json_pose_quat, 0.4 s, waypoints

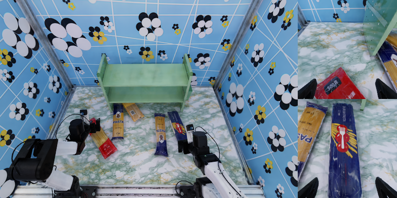R 253 -269 69, 70 11 -71, 17 -99 2, 93. L 381 301 84, 90 0 -43, 1 -100 2, 93. Camera -115 -54 886, 64 0 -77, 0 -100 0
{"right": {"position": [0.253, -0.269, 0.069], "rotation": [0.024, -0.921, -0.082, -0.381], "gripper": 0.093}, "left": {"position": [0.381, 0.301, 0.084], "rotation": [0.006, 0.845, 0.008, 0.535], "gripper": 0.093}}

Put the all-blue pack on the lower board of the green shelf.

{"right": {"position": [0.255, -0.263, 0.073], "rotation": [0.036, -0.915, -0.090, -0.391]}}
